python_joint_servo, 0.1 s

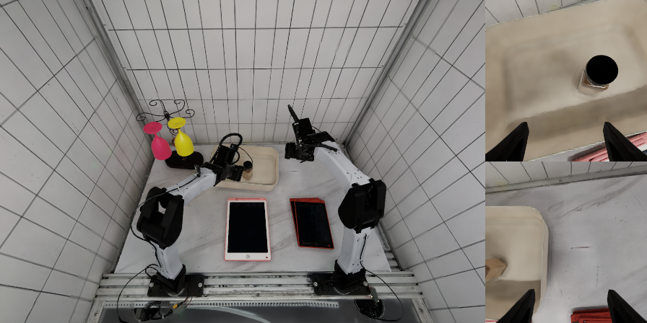R joints 16 113 108 -55 9 21, 482 -189 201, 51 -1 -86, -10 -99 -5, 71. L joints -26 105 77 -22 -7 -5, 447 102 140, 62 -20 -76, -34 -94 -3, 73. Camera -119 51 892, 63 0 -77, -1 -100 -1
right.servo_j([0.288, 1.981, 1.891, -0.956, 0.163, 0.361])
right.gripper.move(0.071)
left.servo_j([-0.459, 1.829, 1.342, -0.376, -0.118, -0.086])
left.gripper.move(0.073)

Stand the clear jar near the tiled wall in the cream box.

left.servo_j([-0.430, 1.732, 1.192, -0.283, -0.175, -0.131])
